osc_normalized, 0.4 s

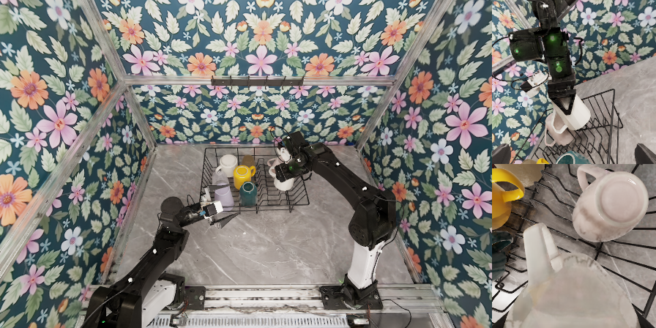R 421 -107 174, 38 16 -91, 40 -92 0, 79. L 242 111 266, 35 -94 4, -78 -32 -54, 95. Camera -122 65 899, 63 -1 -77, 0 -100 0

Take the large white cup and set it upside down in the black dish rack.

[0.000, 0.005, -0.067, 0.000, 0.000, 0.000, 0.23, 0.000, 0.000, 0.000, 0.000, 0.000, 0.000, -1.00]
